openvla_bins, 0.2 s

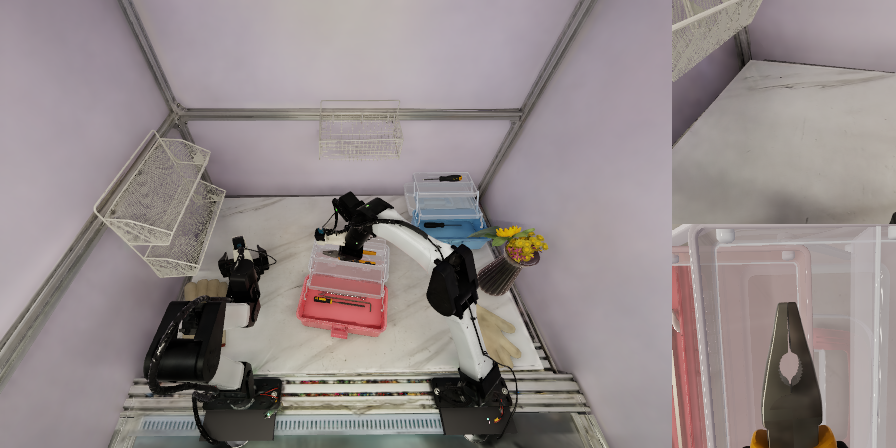R 27 97 885, -29 53 80, 13 -80 58, 35. L -300 91 884, -36 -55 76, 93 -20 30, 92. Camera 877, 1 -63 -78

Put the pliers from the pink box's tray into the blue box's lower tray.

129 121 118 127 128 128 69 128 128 128 128 128 128 255
